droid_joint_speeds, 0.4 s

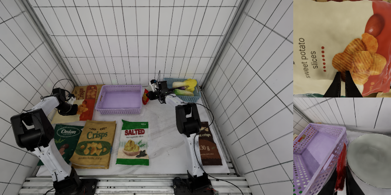R joints 13 138 107 -10 -29 6, 587 -74 79, 53 64 -57, 50 -77 -40, 18. L joints 21 119 91 -47 3 14, 429 457 60, 27 4 -96, 11 -99 -1, 6. Camera -54 -65 801, 65 0 -76, 0 -100 0

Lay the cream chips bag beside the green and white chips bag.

[-0.09, -0.20, 0.16, -0.41, -0.07, -0.08, 0.84, 0.00, 0.00, 0.00, 0.00, 0.00, 0.00, 0.97]
